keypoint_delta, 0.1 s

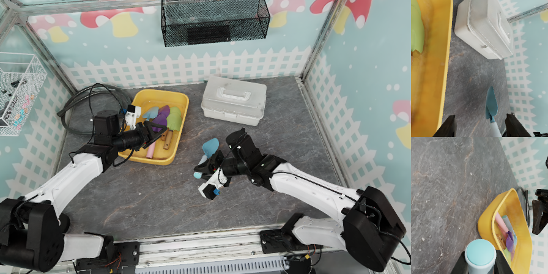R -29 693 288, -85 52 7, -43 -76 49, 24. L -169 663 424, 75 43 51, 53 -85 -7, 47. Camera 845, -2 85 52, 100 2 0

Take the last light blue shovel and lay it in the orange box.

R489494540465432538493462502 L526510503523438457559463453
